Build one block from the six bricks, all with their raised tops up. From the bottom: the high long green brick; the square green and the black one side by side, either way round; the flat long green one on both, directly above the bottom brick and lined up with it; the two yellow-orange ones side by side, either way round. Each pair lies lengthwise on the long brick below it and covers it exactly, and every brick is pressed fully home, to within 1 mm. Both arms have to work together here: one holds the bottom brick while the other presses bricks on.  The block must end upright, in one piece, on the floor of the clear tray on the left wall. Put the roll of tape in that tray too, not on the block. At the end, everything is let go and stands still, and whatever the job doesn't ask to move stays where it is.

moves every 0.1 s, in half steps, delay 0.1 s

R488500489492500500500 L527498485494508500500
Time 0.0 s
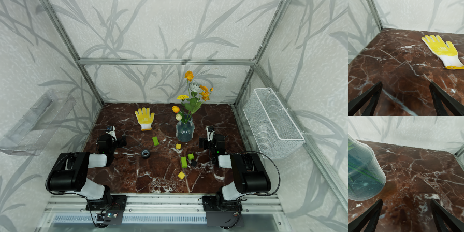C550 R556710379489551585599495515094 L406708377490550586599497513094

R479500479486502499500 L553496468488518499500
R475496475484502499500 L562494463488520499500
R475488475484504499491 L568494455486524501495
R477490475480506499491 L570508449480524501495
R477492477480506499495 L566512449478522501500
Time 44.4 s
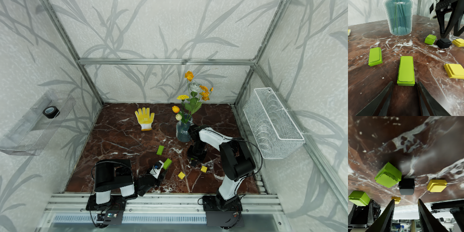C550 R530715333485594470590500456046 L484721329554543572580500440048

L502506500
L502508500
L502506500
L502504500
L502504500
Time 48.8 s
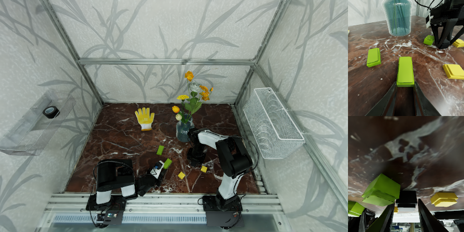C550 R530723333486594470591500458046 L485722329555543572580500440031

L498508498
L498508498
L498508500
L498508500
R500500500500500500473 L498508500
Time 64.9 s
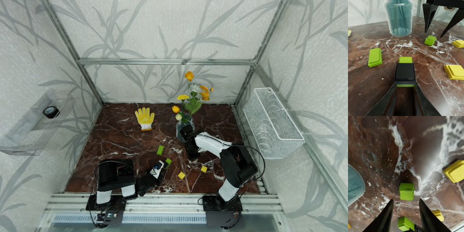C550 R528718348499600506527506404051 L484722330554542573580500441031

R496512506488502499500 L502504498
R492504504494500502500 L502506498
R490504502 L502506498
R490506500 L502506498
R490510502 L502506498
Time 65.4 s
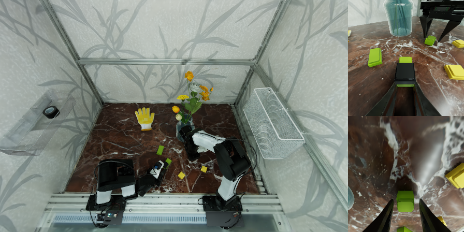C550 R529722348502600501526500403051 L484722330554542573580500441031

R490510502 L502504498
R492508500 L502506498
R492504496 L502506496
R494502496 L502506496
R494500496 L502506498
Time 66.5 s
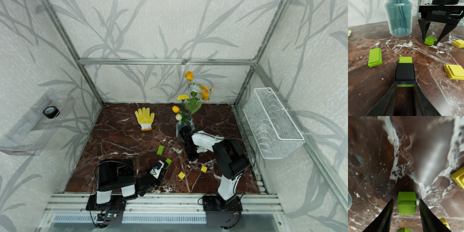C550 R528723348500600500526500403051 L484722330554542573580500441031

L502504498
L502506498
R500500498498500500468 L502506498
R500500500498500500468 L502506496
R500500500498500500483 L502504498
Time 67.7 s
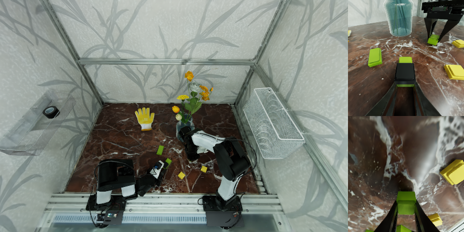C550 R527720344501600497527497404031 L484722330554542573580500441031

R424440493510462510490 L502506498
R424468499506456510490 L502506498
R424482507506452510490 L502506498
R417490512505450512490 L502506496
R413492512505448512490 L502506498
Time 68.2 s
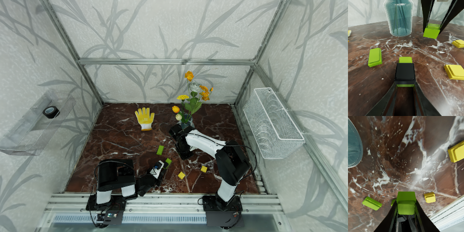C550 R513710343496600500550502413031 L484722330554542573580500441031

R411490516507448514490 L502504498
R433490515507462512490 L502504498
R439492513507464514490 L502506496
R443494511507468512490 L502506498
R437494511507468512490 L502506498
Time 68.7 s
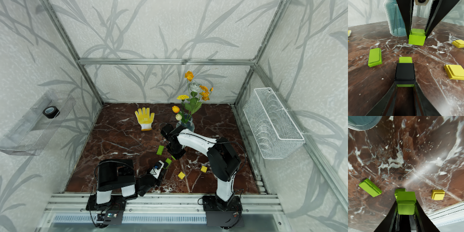C550 R500711343491600497571504430031 L484722330554542573580500441031

R445494512507474512490 L502506498
R460498506508482510490 L502504496
R470502503508488508490 L502506498
R474506499508492508490 L502506498
R476512495506494506490 L502506498
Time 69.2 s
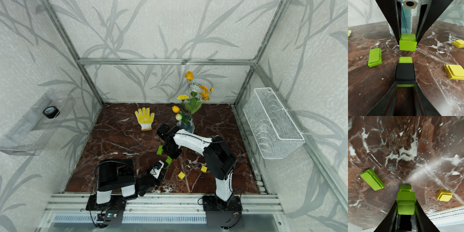C550 R495712342489599497578507438031 L484722330554542573580500441031

R482514493504496506490 L502506498
R482514495504496506490 L502506498
R482514495504498506490 L502504498
R482510497506498506490 L502506496
R484506499506498504490 L502506498
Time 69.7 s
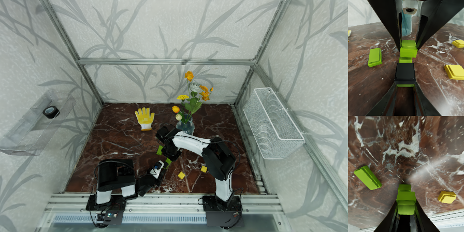C550 R494714340488599497579507439031 L484722330554542573580500441031

R486502503506500504490 L502504498
R488500505504500504490 L502506498
R488500505504500504490 L502506496
R488500505504500504490 L502506498
R490498504 L502504498
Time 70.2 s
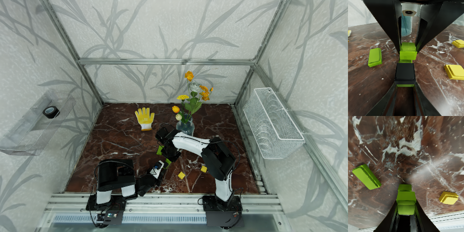C550 R494715340488599497580508440031 L484722330554542573580500441031

R492498502 L502506498
L502506496
L502506498
L502506498
L502506498
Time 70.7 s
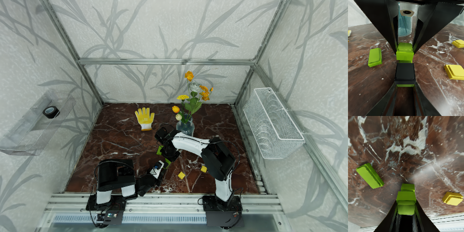C550 R492715340486599498579510440031 L484722330554542573580500441031

L502506496
R500504496502500500490 L502506496
R498508492504502502490 L502506498
R497510488506502504490 L502506498
R496502494508502504490 L502504498
R494494500508502504490 L502506496
R494494500 L502504498
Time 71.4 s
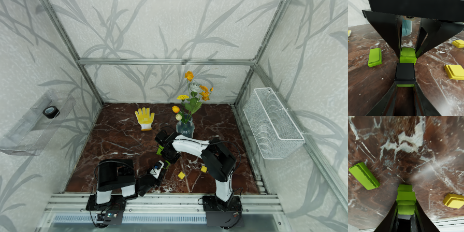C550 R493717338486599500579511440031 L484722330554542573580500441031

R494494500 L502506498
R494494500 L502506498
R494494500 L502506496
R494494500 L502506496
R496494500 L502506498
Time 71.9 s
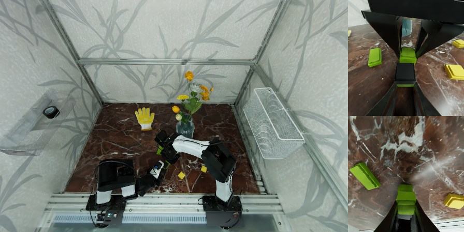C550 R492717338486599501579512439031 L484722330554542573580500441031

R498496502 L502506498
R500496502 L502506498
R500496502 L502506496
R500496502 L502504498
R500496500 L502506498
L502506498
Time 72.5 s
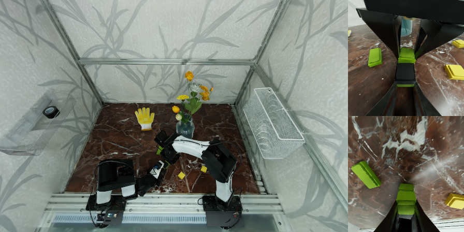C550 R492717338485599502579513440031 L484722330554542573580500441031

R502496500 L502506496
R502496500 L502504496
L502506498
L502506498
L502506498
L502506498
R504506500498498502490 L502506498
R504512500496498504490 L502506498
R502510498496496504490 L502506498
R500506500 L502506498
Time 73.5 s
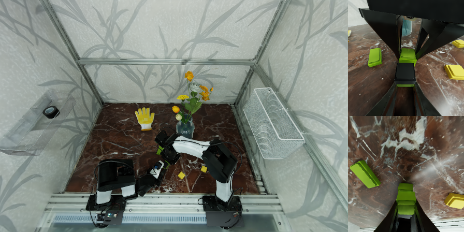C550 R492717338484599501579513440031 L484722330554542573580500441031

R500506502 L502504496
R500506502 L502506496
R500506502 L502504498
R500506502 L502506498
R500506502 L502506498
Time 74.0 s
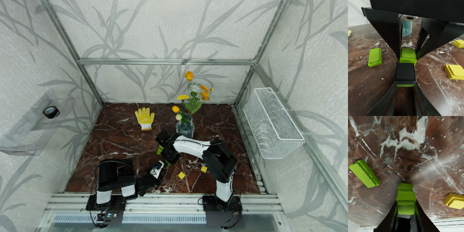C550 R492717338483599500579513441031 L484722330554542573580500441031

R500506502 L502506496
R500506500 L502506498
R498506500 L502506498
R500506500 L502506498
R500504500 L502504498
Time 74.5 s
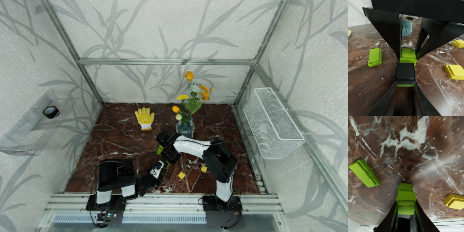C550 R492717338483599500580514441031 L484722330554542573580500441031

R486506505502500502490 L502504498
R469506511504500508490 L502506498
R459502516505500512490 L502506496
R453498522507500516490 L502504496
R453498524507500516490 L502506496
R449494526509498518490 L502506498
R465510514504500510490 L504506496
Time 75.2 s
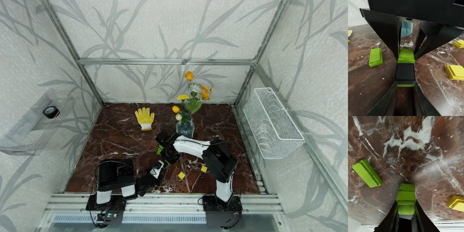C550 R491717339481598501579516441031 L484722330553542574581500441031

R480524507500500502490 L504504496
R484526505 L506506494
R492534500496500492490 L506506494
R500542494493500484490 L506506494
R506548490491502478490 L506504496
R511552486491502476490 L504506496
R515556483491502474490 L506506494
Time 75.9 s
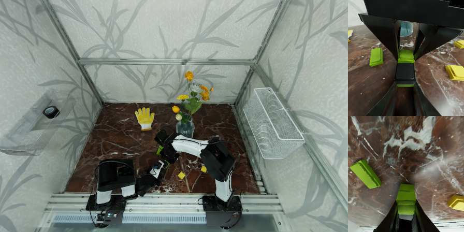C550 R491718339484599499580512441031 L484722330553542574581500442031

R521558481489502471490 L506504494
R525562477487502469490 L506504494
R527564477487502469490 L504506496
R531566473486502465490 L506506496
R533568471484502461490 L506506494
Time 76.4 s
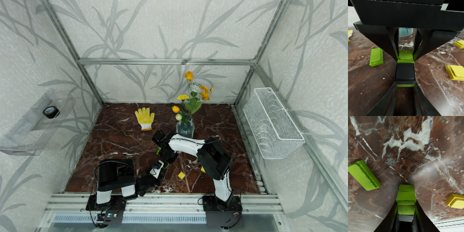C550 R491718339491600499581507442031 L484722330553542574581500442031

R533568471486502465490 L506506494
R535568472485502469490 L506506494
R533566471487504475490 L504506496
R533566473485504475490 L506506494
R533566473485504475490 L506504494
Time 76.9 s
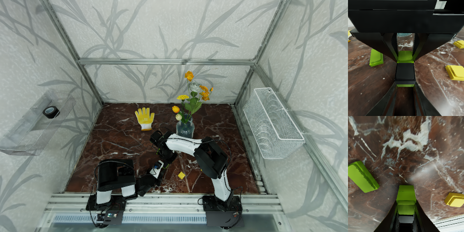C550 R491719339496600498581502442031 L484722330553542574581500442031

R533566471485504475490 L506504494
R533566471485504475490 L504506496
R533566473487504477490 L504506496
R533566473487504477490 L506504496
R533566473485502477490 L506506494
R517532487493502488490 L506506494
R500500500500500500490 L506506494
R500500500500500500515 L504504496
R500502498500500498515 L504506496
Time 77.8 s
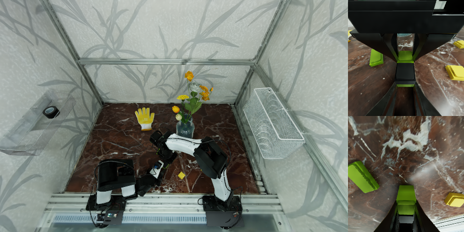C550 R491719339496600498581502442032 L484722330553542574581500442031

R500502496500500498511 L506506494
R502500496 L506506494
R504500496 L506506494
R504500494 L504506496
R511462515498498498500 L506504494
R522426535496496498500 L506504494
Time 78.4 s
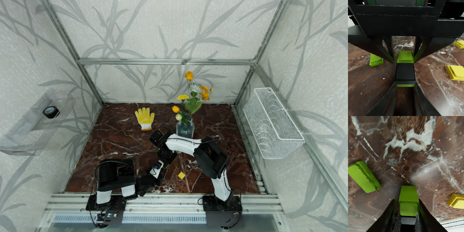C550 R490719339496600499581503442044 L484722330553542574581500442031

R495426556492482502500 L506506494
R471444565488470503500 L504506496
R475484533484472499500 L504504496
R475516515478466495505 L506504496
R475520511474464493505 L506504494
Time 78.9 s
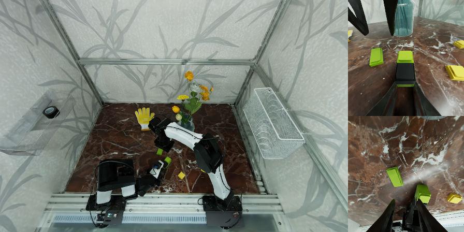C550 R485708350492600495588504452046 L484722330553542574581500442031

R475508517482472497500 L506504494
R477508521484474499500 L506506494
R485510511482476497500 L506504494
R483512515484480497500 L506504494
R494526506486484497500 L506504494
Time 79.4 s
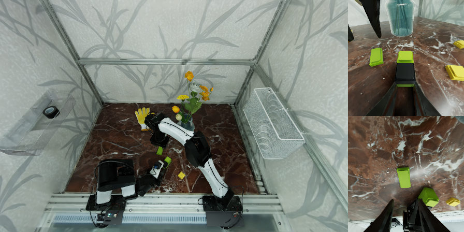C550 R478709356492599488594503465049 L484722330553542574581500442031

R504530494488488493500 L504504496
R504530494490492496500 L504504496
R500530500492494498500 L506504496
R498528502494496500500 L506504494
R496526504 L506506494
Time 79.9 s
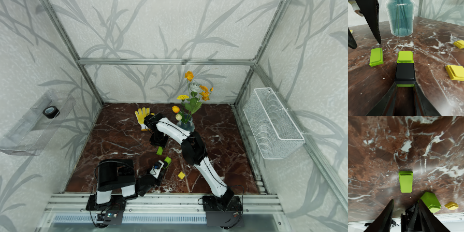C550 R478714356495598483596500472049 L484722330553542574581500442031

R496524508496498500500 L506504494
R496528508 L506504494
R496526508 L506504494
R498518506 L506504494
R498510506 L506504494
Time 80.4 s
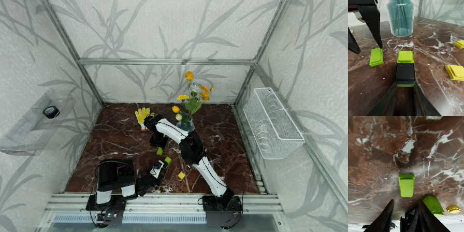C550 R477717356496598482596499473049 L484722330553542574581500442031

R498506506 L506504494
R498506506 L504504496
R498508506 L504504496
R500506502 L504504496
R500504498 L506504494
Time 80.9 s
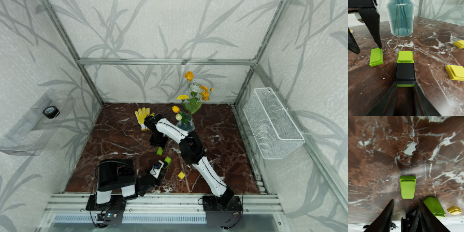C550 R477717357495598482596499473049 L484722330553542574581500442031

L506504494
L506504494
L506506494
R502510500 L504504496
R504518500500498500500 L502504498
R506524500 L502504498
R508526500 L500504498
R506520502 L500504498
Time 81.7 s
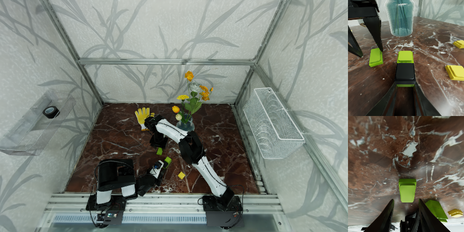C550 R477720357496598481596499473049 L484722330553542573581500441031

R502518504 L500506498
R502518502 L500504498
R502520502 L500506498
R502516500 L500506498
R502510500 L500504498
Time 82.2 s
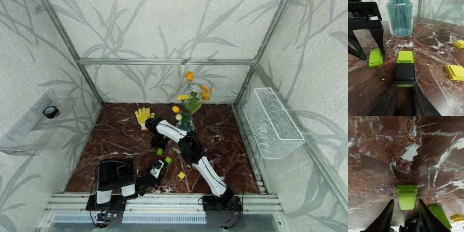C550 R478723357496598481596499474049 L484722330554542573581500441031

R502506500 L500504498
R504506500 L500506498
R504506498 L500506498
R504506498 L500504498
R504502498 L500504498
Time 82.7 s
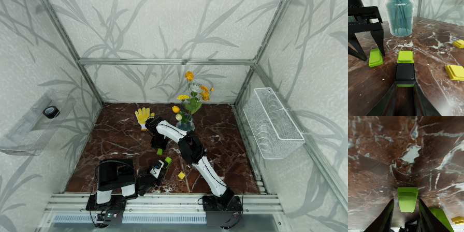C550 R478724357495598481596499474049 L484722330554542573581500441031

L500506498
L500504498
L500504498
L500504498
R500496500 L500504498
R500496500500500500470 L500506498
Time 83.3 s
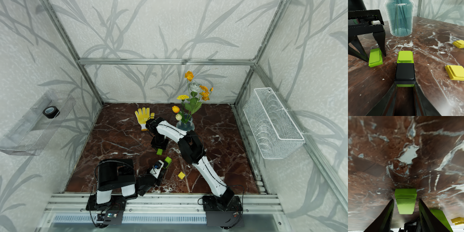C550 R478725357496598481596499473049 L484722330554542573581500441031

R498496500500500500470 L500504498
R498496500500500500484 L500504498
R500496500500500500489 L500506498
R500496502500500500489 L500504498
R498496500500500500489 L500504498
R502454498 L500504498
R502412494 L500506498
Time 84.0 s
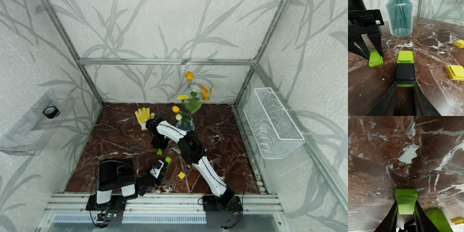C550 R478724357496598481596499473031 L484722330554542573581500441031

R509398470498506504490 L500504498
R518400445492514508490 L500504498
R531428423488524509490 L500506498
R527450425489530514490 L500506498
R527472441495538518490 L500504498
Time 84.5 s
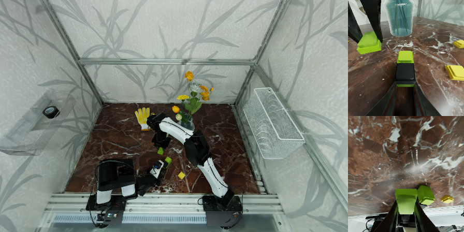C550 R482710350493597477595500468031 L484722330554542573581500441031

R522484461501542520490 L500504498
R519490477507544522490 L500506498
R514492491511542523490 L500506498
R508494496511536521490 L500504498
R492500500511526517490 L500504498
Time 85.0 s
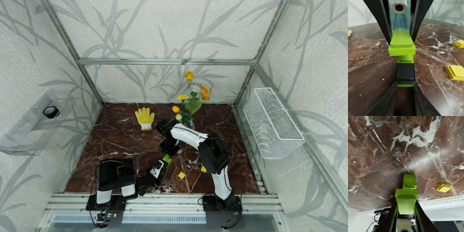C550 R491708339480596479584505446031 L484722330554542573581500441031

R484506501509516512490 L500504498
R482508499508510510490 L500506498
R484508495506506508490 L500504498
R484506491504506506490 L500504498
R484502489504504506490 L500506498
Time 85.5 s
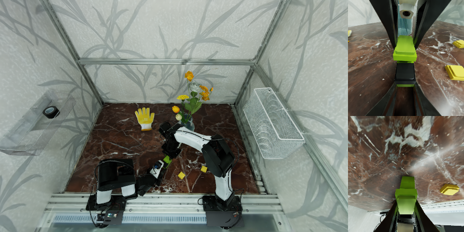C550 R491711339476595482580509440031 L484722330554542573581500441031

R484502489504502506490 L500506498
R488498491504502506490 L500504498
R490494496504502506490 L500504498
R490490498504502506490 L500506498
R490490498504502506490 L500506498
